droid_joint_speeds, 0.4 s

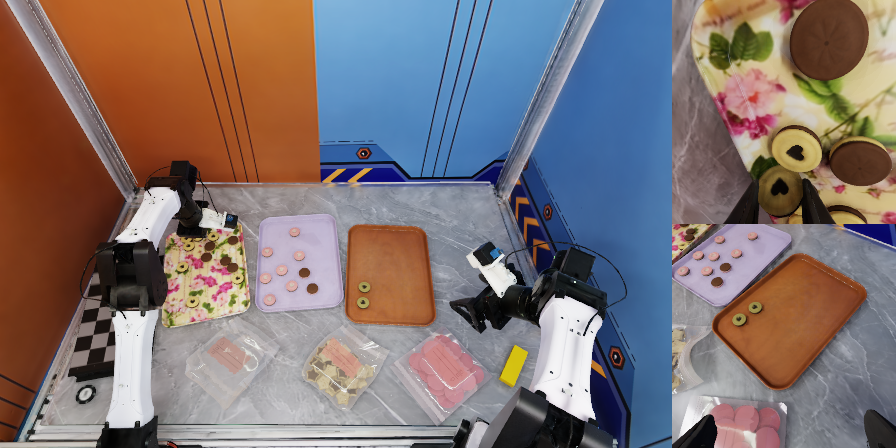R joints -32 71 58 -60 -47 -66, 271 -331 192, 57 51 -64, 66 -76 -1, 93. L joints 1 149 137 -62 1 95, 566 313 31, 28 -1 -96, -96 7 -28, 28. Camera -128 -62 881, 64 0 -77, 0 -100 -1

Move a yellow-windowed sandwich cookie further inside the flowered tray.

[0.00, 0.00, 0.00, 0.00, 0.00, 0.00, 0.00, 0.00, -0.16, -0.06, -0.10, 0.00, 0.00, 0.72]
